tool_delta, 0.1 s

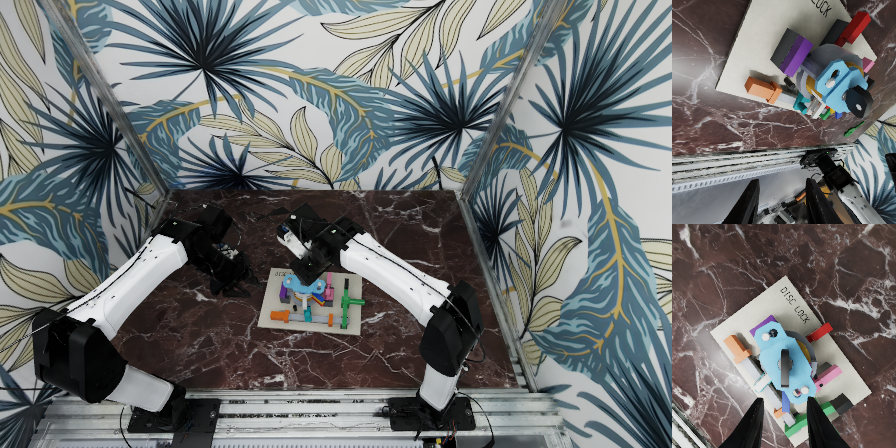R -67 695 403, -31 91 26, 65 0 76, 32. L -194 712 354, 53 84 -9, 76 -43 49, 32. Camera 890, 1 79 62, 100 -1 0

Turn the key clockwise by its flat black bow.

R471520487509496503501 L504510499506505492501
